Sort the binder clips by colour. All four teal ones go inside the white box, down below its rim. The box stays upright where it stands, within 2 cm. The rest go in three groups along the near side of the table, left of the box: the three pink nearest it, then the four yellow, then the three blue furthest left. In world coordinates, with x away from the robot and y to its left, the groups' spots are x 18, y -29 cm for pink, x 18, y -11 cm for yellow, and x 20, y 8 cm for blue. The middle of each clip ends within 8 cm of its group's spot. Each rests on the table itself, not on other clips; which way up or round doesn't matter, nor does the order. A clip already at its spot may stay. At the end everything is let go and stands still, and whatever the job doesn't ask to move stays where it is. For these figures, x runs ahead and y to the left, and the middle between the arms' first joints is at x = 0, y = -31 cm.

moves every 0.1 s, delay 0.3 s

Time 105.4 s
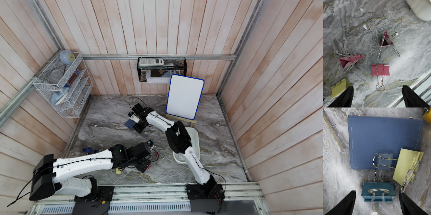C551 R460721381471593521556499583072 L474700315526592530574501433072

R501504499501501501460
R502504499500501500460
R503504498500501500460
R504504497500500499460
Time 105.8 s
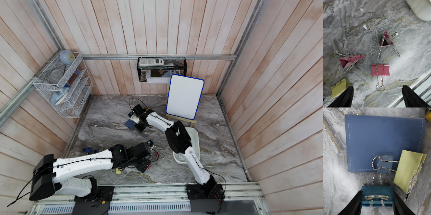C551 R460723381469593522556499583049 L474700315526592530574501433072

R510503492
R516501488
R520501485
R521500484498501498490
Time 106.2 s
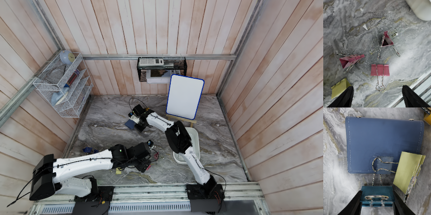C551 R459723382468592523556498583049 L474700315526592530574501433072

R516498490
R512495494
R510484496
R511474495
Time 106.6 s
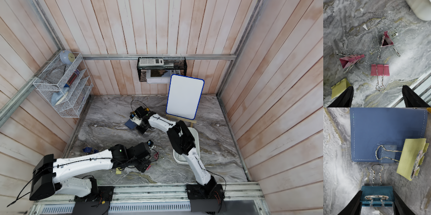C551 R463723378468592523556499583049 L474700315526592530574501433072

R512457495
R510441497
R513434498503501502490
R518435497503501502490
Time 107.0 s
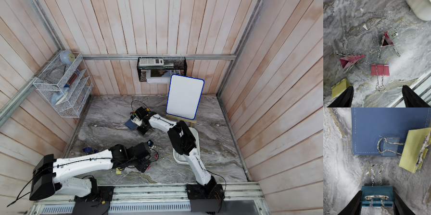C551 R464723376470593521555500583049 L474700315526592530574501433072

R526449492
R530463491
R524478493
R516487495
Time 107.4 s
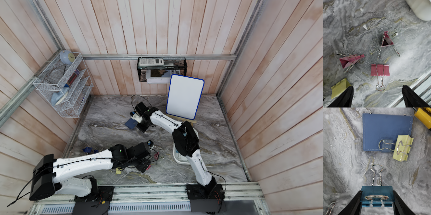C551 R467709374469593521555499583049 L474700315526592530574501433072

R507490498
R506491498
R505491498
R505490498
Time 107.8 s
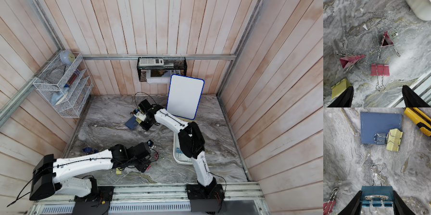C551 R472704373470593522557499582049 L474700315526592530574501433072

R504490499
R502489499
R501493500
R501498500
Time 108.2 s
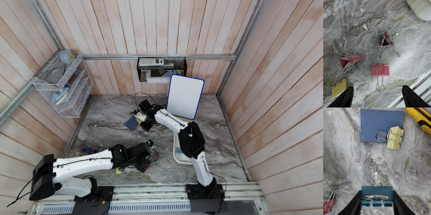C551 R473704372471593521556499583049 L474700315526592530574501433072

R501502500
R501503500
R500502501
R500502501
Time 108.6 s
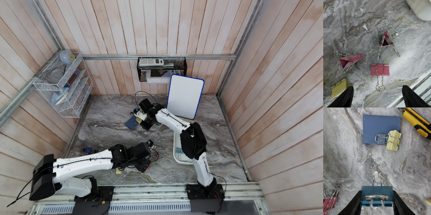C551 R473701372469592522556499583049 L474700315526592530574501433072

R500502500
R499502500
R499502500
R499502500
R500502500
R499502500
hold
R500502500
hold
R500502501
hold
R514498495500498500490
R528493490500496499490
R550487483500493498490
R560474482502489500490
R567473479502485500490
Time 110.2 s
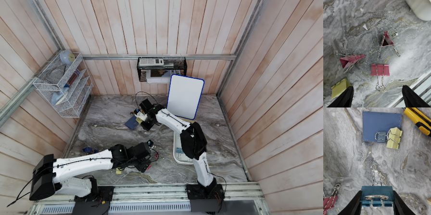C551 R475703371470593520555500583049 L474700315526592530574501433072

R567479477501482499490
R567490473499479497490 L496501515500500500471
R568497469498477495490 L492501531500500501471
R568497467498476495490 L487502553500501503485
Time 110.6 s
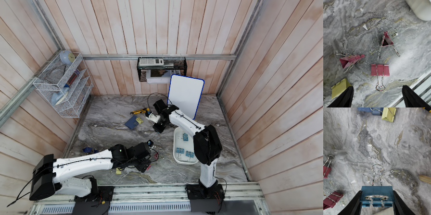C551 R496699365471594517550499587049 L474700315526592530574501433072

R569495466498476495490 L485502567500503506500
R567496466499477496490 L487502574500505507500
R565500466498478496490 L487502575500507508500
R553514470498480497490 L486503573499508508500
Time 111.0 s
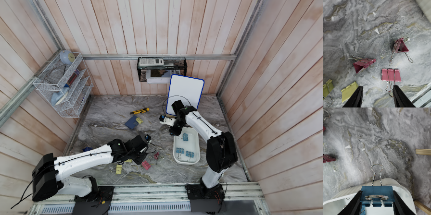C551 R520698358474596511536499593049 L470701326523592530577502436044

R542526476498482498490 L484504571498508510500
R522537483498486499490 L482506569497508510500
R508540492500490501490 L480507568496507511500
R499536499502493501490 L479508566495506510500
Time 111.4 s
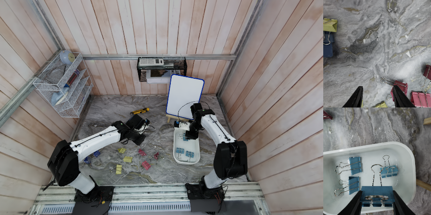C551 R541700351477597507523499597049 L465700352517593532577508437044

R497533501502496502490 L478509565495505510500
R497525501502497502490 L480511551495505508500
R498519501 L482512538494504507500
R497513501 L487512516493504506500
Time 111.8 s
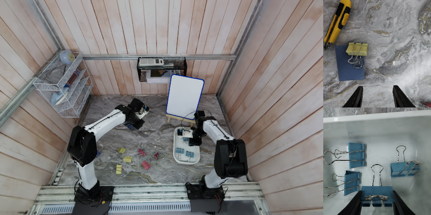C551 R546713347477597503514501599049 L461700378511594533575514435044

R497511499 L492511504494503504500
R498507497498499501522 L495512495494503503500
R498505495498499501522 L496511495495502503500
R498503494497499501520 L497511497496501502500
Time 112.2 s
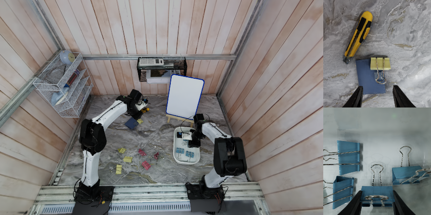C551 R545718347477597505512498599049 L457700392507594532573517434044

R498502494497499501500 L497510497496501502500
R498491492497499501500 L497509499496500501500
R499481490497499501500 L498508500
R499464490497500501500 L499504500
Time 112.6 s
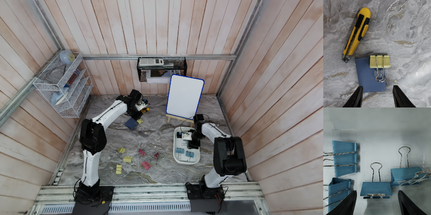C551 R545719348477597506512497599070 L457700392506595531571517432044

R499449493 L499500500
R498448498 L500498501
R499456497 L501498501
R499475492495500501500 L501497501
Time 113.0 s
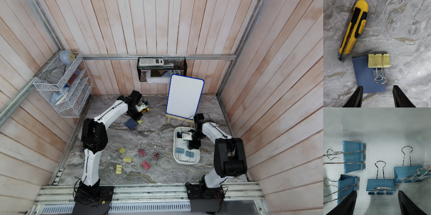C551 R545715347477597504512499599070 L456703391505596527571516431044

R499487490495500501500 L500498501
R499495489495500500500
R499495493497500500500
R499495495
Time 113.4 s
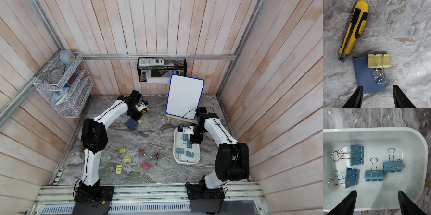C551 R545703349476597507512496599070 L456703391505596527571515431044

R499495496
R499495497
R499495499
R499496500
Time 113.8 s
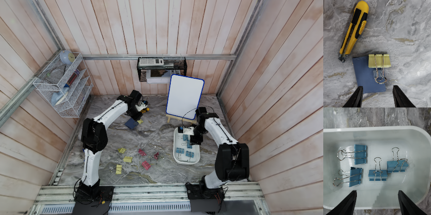C551 R545703347476597504512499599070 L456703391505596527571515431044

R499497501
hold
hold
hold
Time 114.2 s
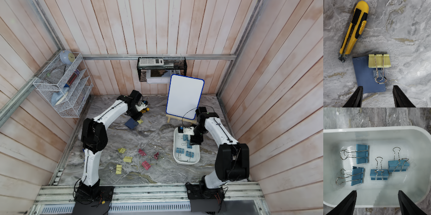C551 R545702346476597503512500599070 L456703391505596527571515431044

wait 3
R497493494500504501500 L501510500
R495486487500509501500 L501520501501501501500
R493478481500515501500 L500526500
R493475477498521500500 L500528499
R494479478496521500500 L501521501
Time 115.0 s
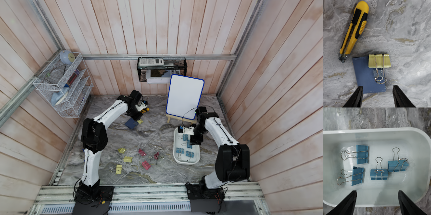C551 R545701346476597505514499599070 L456703391505596527571515431044

R497484481495519499500 L501516503
R501492491495514498500 L502512503
R503498498496509498500 L501510502
R505502501497506497500 L500509500
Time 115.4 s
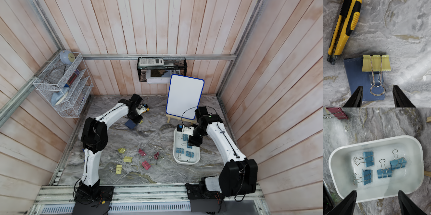C551 R541691341475596511528496596070 L455711390505596526571515431044

R505505501498504497500 L500507499
R505505502498503497500 L500505499501501501460
R505505503499502497500 L500504499501500501460
R505505503499501497500 L500503499500500501477
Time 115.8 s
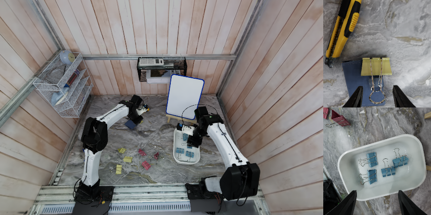C551 R540688339475596511536499593070 L456713391505596527571515431044

R504505503499501497500 L500502499500500501481
R503504502 L500502499500501500481
R502502502 L500502499500501500481
L500489497
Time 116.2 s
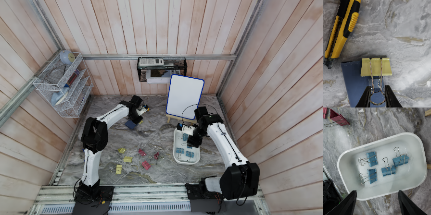C551 R541689339476597510538500593070 L456713391506596528571516431020

L499475495
L498459493
L497444493
L495440489
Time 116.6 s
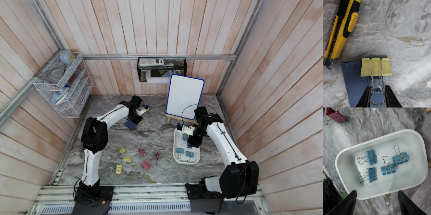C551 R542690339478597509538500592070 L456713391506596528571516431020

L493441484
L489454476
L488464474
L491478480
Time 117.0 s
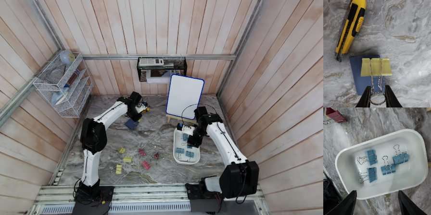C551 R542690339478597509538500592070 L455703389505596527571515431020

L494487487
L497492494
L498493496
L498493496
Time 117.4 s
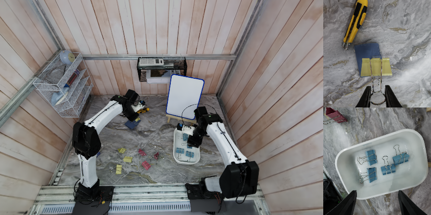C551 R542690339478597509538500592070 L452694384506596528571516431020

L498492496
L498492497
L499492498
L499493500
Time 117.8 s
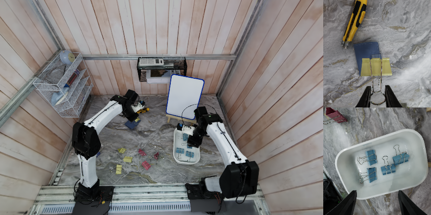C551 R542690339478597509538500592070 L452694383505596527570516431020

L500495501
L500498502
L500499502
L500499502
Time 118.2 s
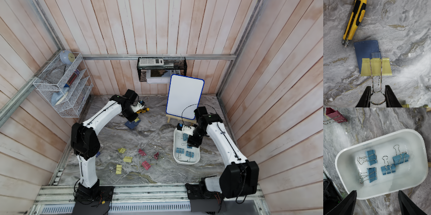C551 R542690339478597509538500592070 L452693382505596527570516431020

L500499502
L500499502
L500499502
L500499502
L500499502
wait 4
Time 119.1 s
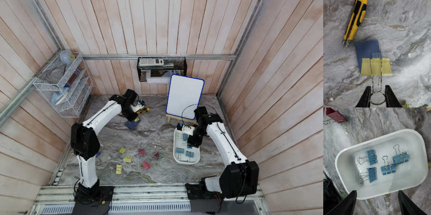C551 R542690339478597509538500592070 L451692382506596527570516431020

L494501488
L488502476500502499490
L477504456500505497490
L472503446501508495490
L471502441501511492490
L474503442501513491490
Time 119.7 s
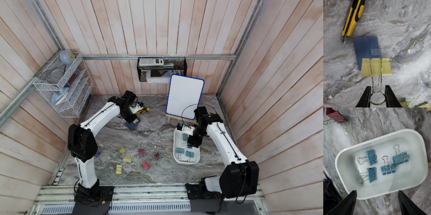C551 R542690339478597509538500592070 L450693380505596527570516431020

L477506442501515490490
L477510440499517490490
L477510438498517490490
L478510436497518490490
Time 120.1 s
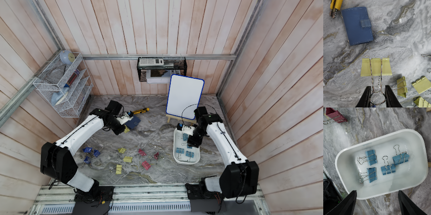C551 R542690339478597509538500592070 L436692358512596527566512425020

L478514432496518490490
L479518428494518491490
L484535438493517492490
L490549449493516492490
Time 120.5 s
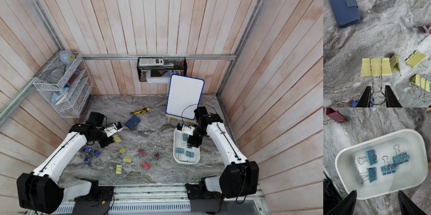C551 R542690339478597509538500592070 L424692340523593528558510419020

L501557466493513493490
L507554481496510494490
L510539494500508495490
L509530499501505495490
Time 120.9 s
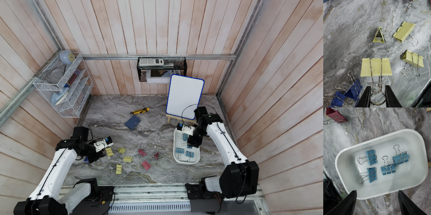C551 R542690339478597509538500592070 L414702323529593521551504414020

L508518499501504496525
L508512496500502496525
L508507494499502496521
L509507493498502495500
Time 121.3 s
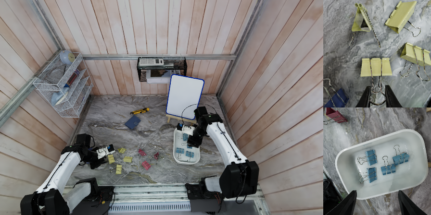C551 R541690339478597509538500592070 L414713320531593518545502411021

L509495490497502495500
L510484487496501495500
L506464491496499495500
L503450495496497495500
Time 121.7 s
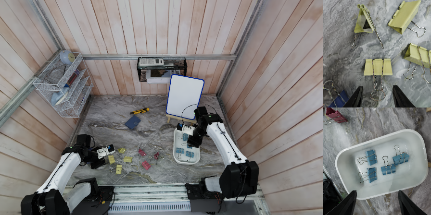C551 R541690339478597509538500592070 L414714321531593521545505411044

L493452508494490495500
L486461516492484494500
L479475524490481493526
L476484530490479493526
